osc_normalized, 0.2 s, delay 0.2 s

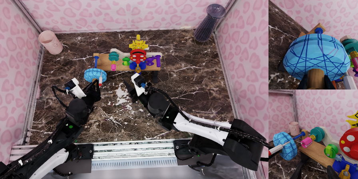R 287 6 241, 82 57 -7, 58 -82 1, 41. L 302 172 180, 95 -22 -22, -1 -72 69, 24. Camera 5 -2 879, 34 -1 -94, -4 -100 0

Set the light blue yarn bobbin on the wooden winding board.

[0.000, 0.000, 0.000, 0.000, 0.000, 0.000, 0.14, 0.000, 0.000, 0.000, 0.000, 0.000, 0.000, 0.78]
